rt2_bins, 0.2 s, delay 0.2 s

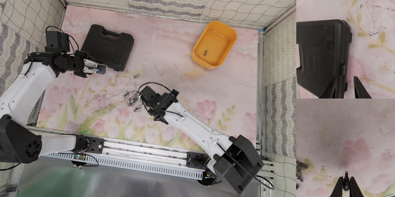R 193 -54 37, -3 -7 -100, -45 -89 7, 10. L 370 283 107, 37 -33 -87, -90 8 -42, 30. Camera 140 3 738, 17 2 -99, 14 -99 0

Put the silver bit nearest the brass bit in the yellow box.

0 147 120 134 127 124 142 255 128 128 128 128 128 128 169
